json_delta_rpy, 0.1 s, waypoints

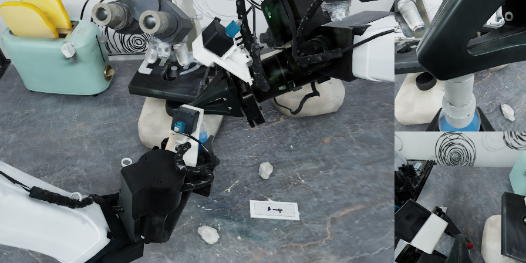R 283 -6 221, -4 91 -42, 100 5 1, 0. L 288 -6 138, 91 -37 -15, -38 -92 -2, 34. Camera -59 3 553, 66 -1 -75, -4 -100 -2

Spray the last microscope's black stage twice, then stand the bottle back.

{"right": {"position": {"x": 0.9, "y": -1.5, "z": -17.2}, "rotation": {"roll": -1.9, "pitch": 1.0, "yaw": -1.5}}, "left": {"position": {"x": 0.8, "y": -2.8, "z": 4.5}, "rotation": {"roll": -1.4, "pitch": -0.8, "yaw": -0.2}, "grip": 0.00}}
